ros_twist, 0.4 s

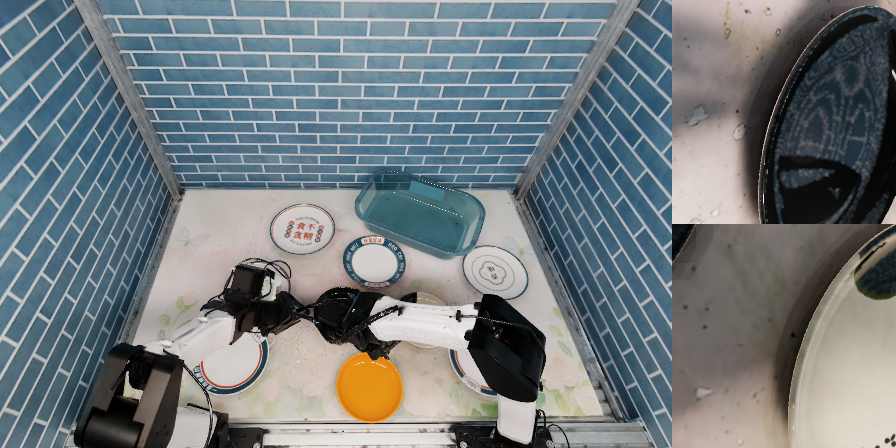R 224 -86 64, 39 -43 -81, 41 -71 57, 33. L 268 136 67, 30 -66 -69, 17 -68 72, 32. Camera -121 60 890, 63 -1 -77, -1 -100 1

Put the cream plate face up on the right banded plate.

right_twist: {linear: {x: -0.001, y: 0.001, z: -0.031}, angular: {x: -0.03, y: 0.01, z: 0.02}}
right_gripper: {position: 0.032}
left_twist: {linear: {x: 0.001, y: -0.010, z: -0.032}, angular: {x: -0.02, y: 0.02, z: 0.00}}
left_gripper: {position: 0.032}
